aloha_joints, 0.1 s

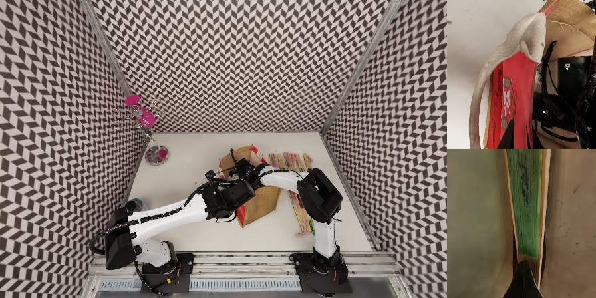R joints 41 115 76 -37 -23 16, 268 21 27, -10 44 -89, 45 -78 -43, 0. L joints -65 79 65 -47 -36 -93, 232 53 193, 69 -10 -71, 42 -75 51, 12. Camera -114 70 872, 64 1 -77, 0 -100 -1
[-1.132, 1.378, 1.142, -0.817, -0.634, -1.627, 0.13, 0.721, 2.011, 1.334, -0.649, -0.404, 0.275, 0.00]

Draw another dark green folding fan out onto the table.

[-1.132, 1.378, 1.142, -0.817, -0.634, -1.627, 0.00, 0.714, 2.024, 1.329, -0.626, -0.432, 0.255, 0.00]
